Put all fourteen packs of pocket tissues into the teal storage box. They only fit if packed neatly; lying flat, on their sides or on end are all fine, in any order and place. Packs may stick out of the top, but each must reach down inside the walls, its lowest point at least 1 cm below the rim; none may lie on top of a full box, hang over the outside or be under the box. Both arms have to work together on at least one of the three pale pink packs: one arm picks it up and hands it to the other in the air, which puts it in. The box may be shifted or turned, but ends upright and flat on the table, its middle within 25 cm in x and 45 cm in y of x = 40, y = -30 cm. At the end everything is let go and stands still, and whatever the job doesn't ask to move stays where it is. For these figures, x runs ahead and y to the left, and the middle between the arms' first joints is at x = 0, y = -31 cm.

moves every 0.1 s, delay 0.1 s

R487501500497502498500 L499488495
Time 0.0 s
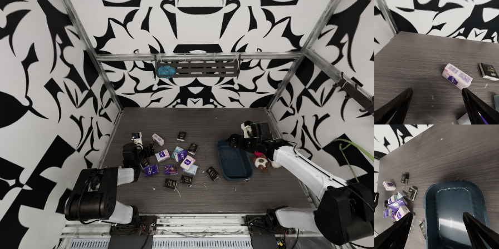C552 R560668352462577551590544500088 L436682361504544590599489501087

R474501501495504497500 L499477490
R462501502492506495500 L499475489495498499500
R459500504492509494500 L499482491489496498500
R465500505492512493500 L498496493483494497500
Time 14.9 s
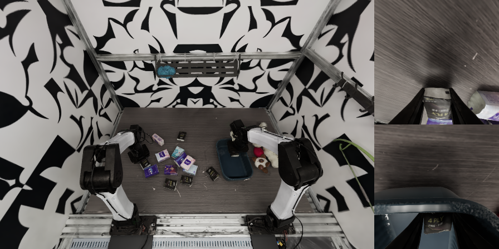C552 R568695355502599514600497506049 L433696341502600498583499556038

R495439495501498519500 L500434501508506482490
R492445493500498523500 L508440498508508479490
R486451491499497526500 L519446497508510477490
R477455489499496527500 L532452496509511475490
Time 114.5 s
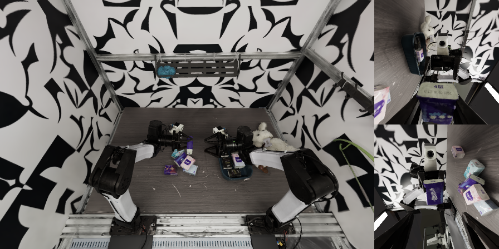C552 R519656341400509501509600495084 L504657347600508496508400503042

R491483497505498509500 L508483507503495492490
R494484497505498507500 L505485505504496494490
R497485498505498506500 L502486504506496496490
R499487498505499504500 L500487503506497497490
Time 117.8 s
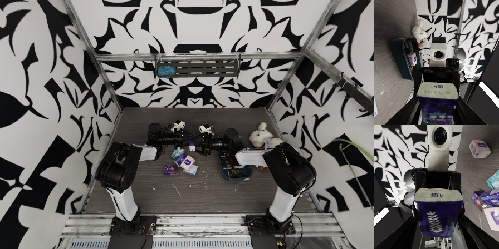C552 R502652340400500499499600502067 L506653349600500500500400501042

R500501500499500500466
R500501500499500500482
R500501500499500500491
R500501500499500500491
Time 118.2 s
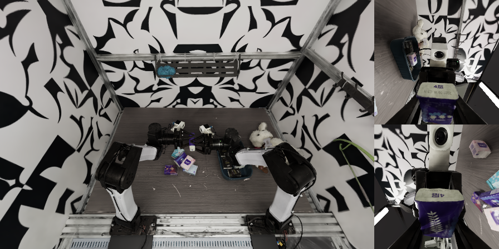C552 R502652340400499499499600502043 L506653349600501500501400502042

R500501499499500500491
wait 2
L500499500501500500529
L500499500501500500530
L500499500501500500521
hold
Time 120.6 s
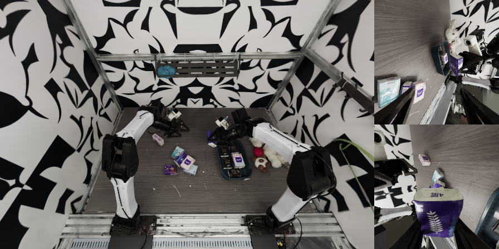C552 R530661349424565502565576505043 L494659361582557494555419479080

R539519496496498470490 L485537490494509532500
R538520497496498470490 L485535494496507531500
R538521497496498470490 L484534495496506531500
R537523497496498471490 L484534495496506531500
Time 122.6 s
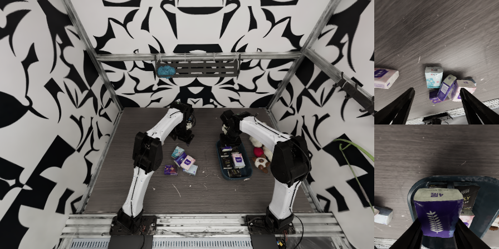C552 R553681353496600502600504506042 L490679361500600492588496453080

R500500496 L490511494494496506500
R500501497 L491511493494497505500
L492512493494497505500
L492511494495497505500
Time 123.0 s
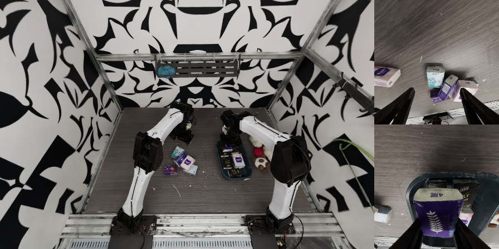C552 R554681352497600499600503506042 L489680361497600491589499454080

L494508495496498503500
L496503497498499502500
L498500499
hold
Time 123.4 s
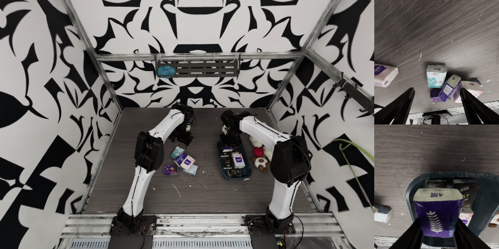C552 R554681352497600499600503506042 L487682360494599487590500456080

hold
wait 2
R499509500 L500512499497500501500
R499519500500499500490 L500524498494499502500
R499526500 L499533496492499504500
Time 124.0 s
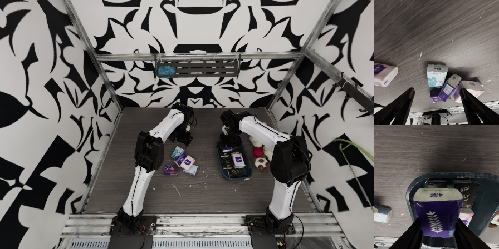C552 R553682352497600500600503506042 L487684359493599486590500456080

R499529500 L499535495492499504500
R498525502 L499528496494500503500
R498521503 L499523497497500501500
R498516504 L499519497
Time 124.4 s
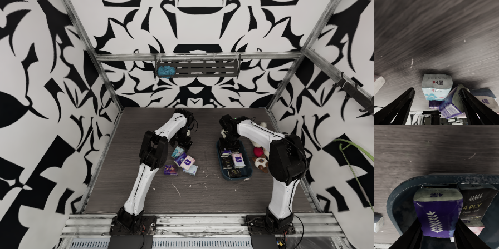C552 R554690351497600498600503507043 L486694358488597477590501456080

R499514503 L499519497
R499510502 L501512500501500499491
R500507501 L502505503502500499491
R500504500 L502501503502500499494
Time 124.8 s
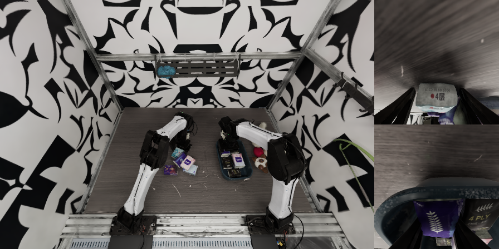C552 R553693352497600499600503507043 L485699356487596475590501456075

R500504499 L502501503
R501504499 L501501503
R500503499 L501501503
R501502499499499500514 L501501503502500499489
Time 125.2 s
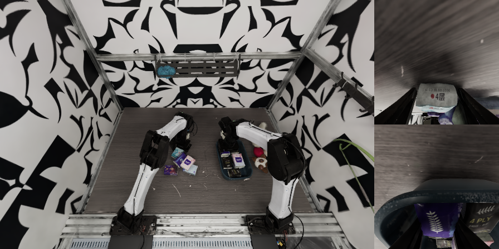C552 R553693352497600500600503507043 L485699356487596475590501456072

R500502499499499500513 L502501503502500499489
R500501499500499500509 L501501502501500499493
L501501502
L501501502
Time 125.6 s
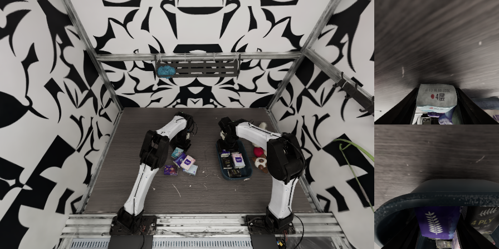C552 R553694352497600499600503507054 L485699356488596476590501456062

hold
L501501501501500499471
L501501501501500499471
L501501500500500500484
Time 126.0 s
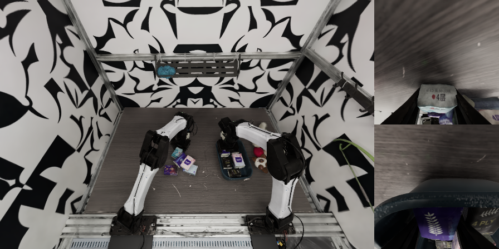C552 R553694352497600499600503508054 L486699357488596476590501456045

L501498500500500500493
L500498501500500500493
L500498500500500500492
R500486500 L500498501
R500474500 L500498500
R500461500501499504500 L491492505
R499451502503498508500 L481487510
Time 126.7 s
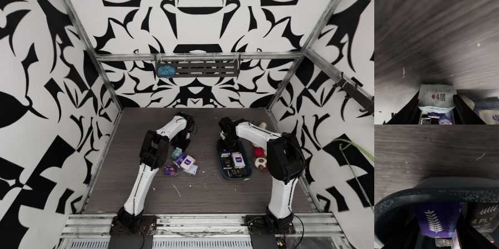C552 R553693351497600498600503508054 L486699357488596476590501456041

R499450500504497515500 L480473512501500495490
R497454499505495520500 L480461513502501492490
R495461499505495523500 L487455506500502485490
R490467496505494524500 L498449501500504479490
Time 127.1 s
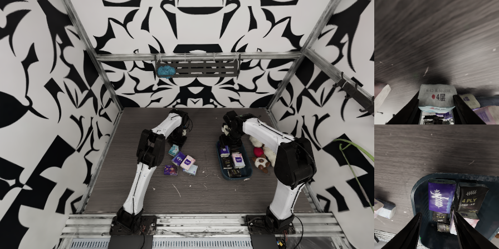C552 R552680352484599502598515512054 L480697362492597478591499458041

R484472494505493525500 L506445498500504473490
R479472496506493526500 L509446498501505471490
R477472497508494527500 L511449496501505470490
R476471498508494528500 L514450494501505469490
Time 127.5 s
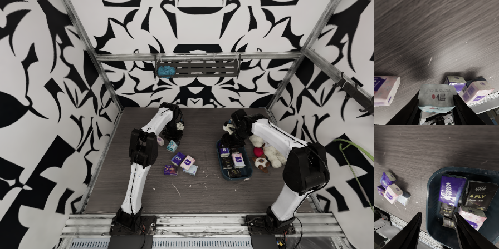C552 R550675349464593502592535517054 L479686364512597479588480457041

R475471498509494528500 L518451490500505469490
R474470500509494529500 L521452487499504468490
R473471499510494529500 L523454484499504468490
R472471499510494529500 L524455482499504468490
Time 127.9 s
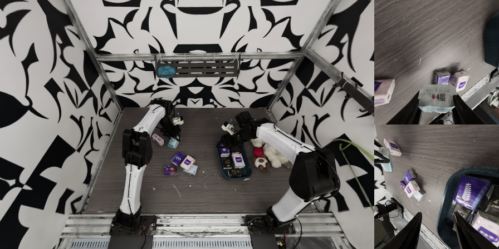C552 R543671346443582504580555523054 L482677364537591480579458455040

R472470500510494529500 L525456482500504467490
R472469501511494529500 L527455484502503467490
R472469501510495530530 L527456485503503466490
R473468500510495530530 L528455486505502466490
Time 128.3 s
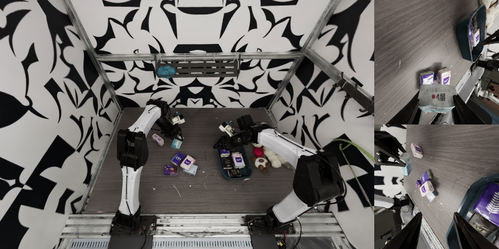C552 R537668345427568504566569529054 L487672360556580477567440456040

R472466500510495530516 L528456487505502465490
R472465500511494530500 L528456487506502465490
R472464499511494530500 L528455489506501465490
R471463497512493530500 L528456488506501465490
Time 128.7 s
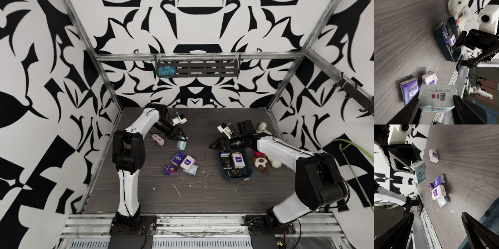C552 R530666343411546505545583534083 L494665355576560476546423456040

R479465500511495523500 L522460492506501472504
R482464501511495522500 L520461493506501474500
R484466502510495520500 L519462493506501475490
R484472499509495519500 L518463490505502476490
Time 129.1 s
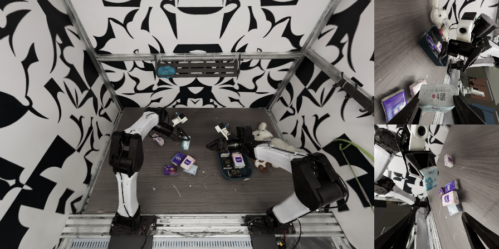C552 R524662342404527504526588540083 L499661353588542478530416455040

R487478499507495515500 L516465491505502480490
R490481499506496513500 L514466493505501481504
R492481500506497512500 L512468492504501483500
R492483498506497512500 L512469492503501483490
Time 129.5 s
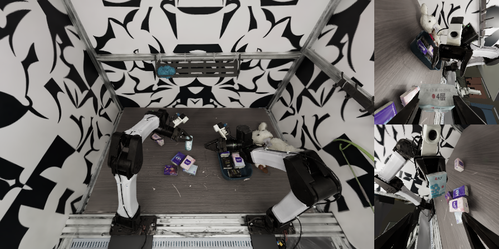C552 R520659341401514502514589544083 L502658351593531478518413453040

R491485498506496511500 L512468492503501483490
R492485497506496511500 L512469491503502484504
R493484498506497510500 L510469493503502485500
R496486497505498507500 L508471495504502487490
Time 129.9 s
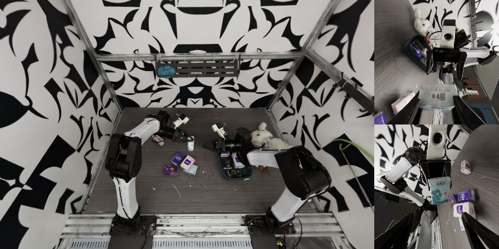C552 R517657341400505500505589546083 L505656350595523479511412453040

R498488498504499505500 L505474495503502490490
R500490499504499503500 L504476495502502491504
R500493499503499502500 L504476494502502492500
R500495499502499502500 L503477494502502493500
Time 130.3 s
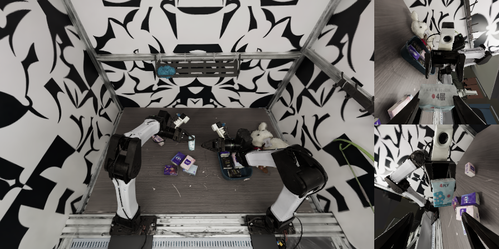C552 R517655341400502500501588548084 L506655350596519479507412453040

R500495499 L503480494502502494500
R500496500 L502487496501501496500
L501494498
hold
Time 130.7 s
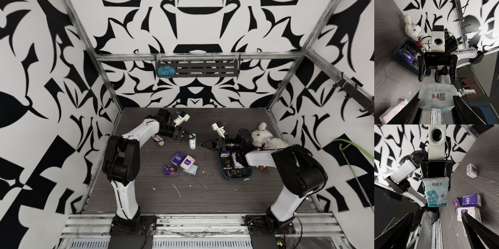C552 R517654340400500499499587549084 L507649349597514478501413451040

hold
L500503500
L499503500
L500502500
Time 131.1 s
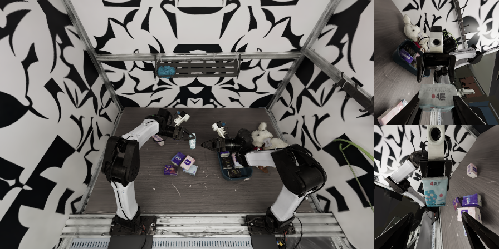C552 R517654340400500499499587549084 L507649349597513478501413451040

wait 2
R487498501502500500500
R473496501504500500500
R465496502504500500500
R464496504504502500500
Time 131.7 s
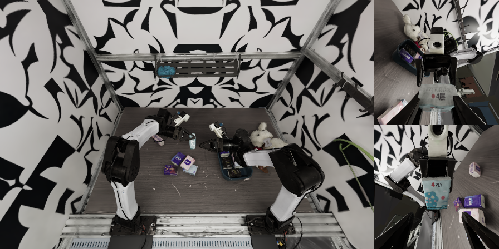C552 R512654339400500496497586550084 L507649348597513478501413452040

R473499508502504500500
R479500509501505499500
R487500509501505499496
R493499508501505499500
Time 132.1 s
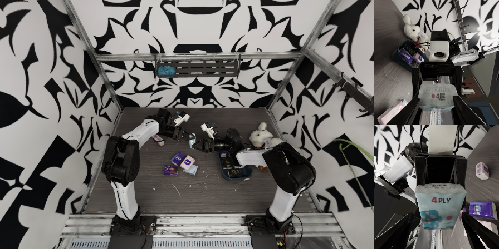C552 R503653339400500495497586551083 L507649349597513478501413452040

R497499507501504500500
R498499507502503500500
R498498505
R498498505
